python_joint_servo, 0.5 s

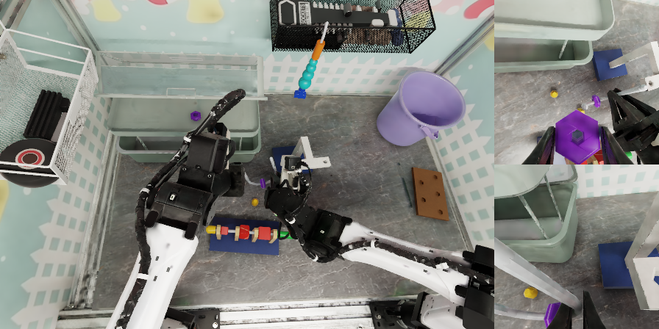R joints 56 110 70 1 38 38, 365 49 120, 85 16 -49, 10 -98 -15, 9. L joints -18 79 73 -48 10 -16, 341 172 215, 52 -33 -79, -14 -94 30, 40. Camera 127 179 750, 40 -8 -91, -4 -100 7
right.servo_j([0.978, 1.925, 1.214, 0.016, 0.661, 0.656])
right.gripper.move(0.009)
left.servo_j([-0.309, 1.379, 1.279, -0.833, 0.168, -0.286])
left.gripper.move(0.040)

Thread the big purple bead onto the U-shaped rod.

right.gripper.move(0.000)
left.servo_j([-0.319, 1.358, 1.289, -0.836, 0.174, -0.279])
left.gripper.move(0.000)
